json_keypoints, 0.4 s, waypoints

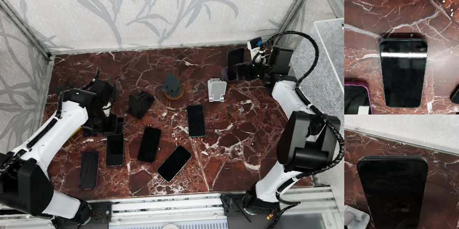R 525 -348 148, 77 22 -59, 28 -96 0, 91. L 275 207 109, -5 1 -100, 1 -100 -2, 90. Camera 13 -34 864, 39 0 -92, -5 -100 -2
{"right": {"points": [431.8, -375.1, 219.2, 509.0, -295.1, 147.8, 540.2, -401.5, 148.3]}, "left": {"points": [280.6, 205.7, 228.8, 275.2, 152.3, 108.1, 274.3, 262.7, 109.8]}}

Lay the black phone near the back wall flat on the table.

{"right": {"points": [470.7, -359.4, 189.7, 547.4, -279.1, 117.8, 578.4, -385.9, 117.6]}, "left": {"points": [280.5, 205.8, 229.0, 275.0, 152.0, 108.3, 274.1, 263.4, 110.1]}}
